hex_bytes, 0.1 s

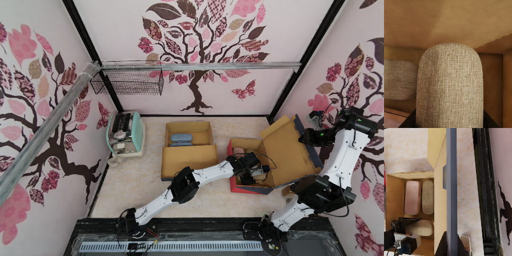R 507 585 415, -13 87 47, 98 18 -6, 6. L 326 837 346, 58 81 10, 2 10 -99, 55. Camera 887, 0 77 64, 100 0 0

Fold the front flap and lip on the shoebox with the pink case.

800800800800800800F9C7D28098467FE7F37FF7A7
